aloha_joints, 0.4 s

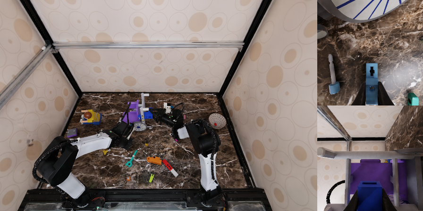R joints 21 121 56 65 -38 90, 448 -19 150, 50 86 0, -1 0 -100, 30. L joints -34 96 50 -22 -4 -9, 296 124 26, 34 -14 -93, -40 -92 -1, 17. Camera -109 -58 888, 64 -1 -77, 0 -100 1
[-0.599, 1.684, 0.866, -0.389, -0.072, -0.164, 0.18, 0.375, 2.119, 0.985, 1.131, -0.671, 1.570, 0.32]

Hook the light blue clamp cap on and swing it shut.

[-0.617, 1.399, 0.758, -0.548, -0.090, -0.239, 0.13, 0.375, 2.119, 0.985, 1.131, -0.671, 1.570, 0.25]
